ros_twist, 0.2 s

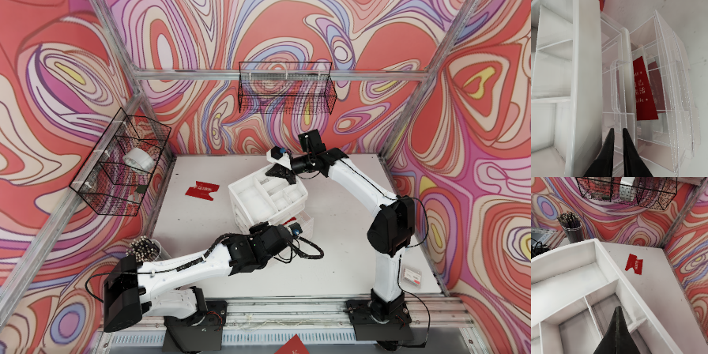R 390 58 269, 4 90 -44, 99 2 12, 0. L 222 59 184, 76 -19 -62, -64 -38 -66, 9. Camera -123 75 879, 63 -1 -77, -1 -100 0

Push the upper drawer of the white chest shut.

right_twist: {linear: {x: 0.002, y: -0.002, z: -0.002}, angular: {x: -0.01, y: 0.01, z: -0.01}}
right_gripper: {position: 0.000}
left_twist: {linear: {x: 0.001, y: 0.002, z: -0.001}, angular: {x: -0.01, y: 0.02, z: -0.02}}
left_gripper: {position: 0.009}
